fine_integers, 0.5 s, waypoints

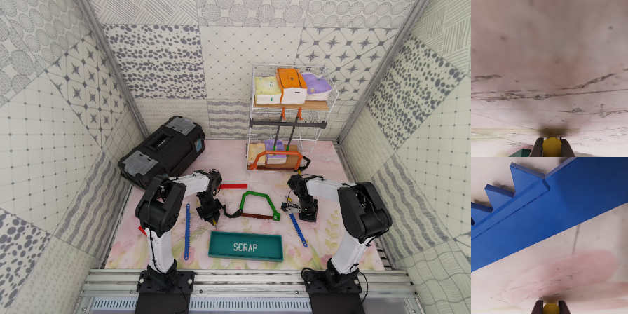R 242 -284 17, -13 -35 -93, 94 -35 0, 13. L 225 147 18, -32 -18 -93, 48 -88 0, 14. Camera -119 62 894, 63 -1 -78, 0 -100 1
24150,-28392,1651,23721,16416,-4634,1312,22482,14701,1779,29046,7495,-5551,1403

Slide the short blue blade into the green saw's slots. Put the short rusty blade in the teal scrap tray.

24150,-28392,1851,23794,16429,-4452,3582,22083,14501,2579,28810,7550,-5879,3616
